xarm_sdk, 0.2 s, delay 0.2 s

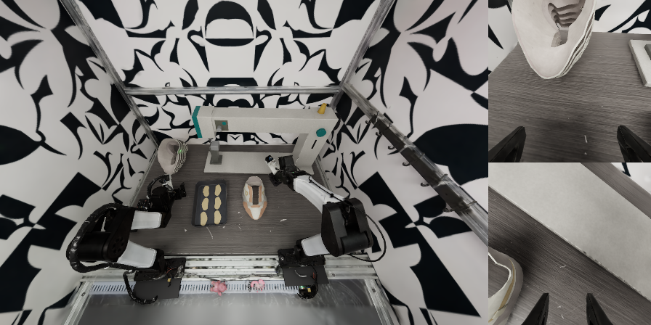R 380 -241 109, 60 13 -79, 46 -86 21, 34. L 374 312 69, 91 11 -40, 10 -99 -3, 90. Camera -71 -41 802, 62 -5 -78, -7 -100 1
right.set_servo_cartesian([380.5, -241.5, 109.3, 165.0, -35.4, 37.2])
right.set_gripper_position(318)
left.set_servo_cartesian([374.4, 311.7, 68.9, -175.4, -66.1, 1.7])
left.set_gripper_position(850)

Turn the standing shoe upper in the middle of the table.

right.set_servo_cartesian([370.6, -204.5, 116.4, 171.4, -21.4, 52.6])
right.set_gripper_position(270)
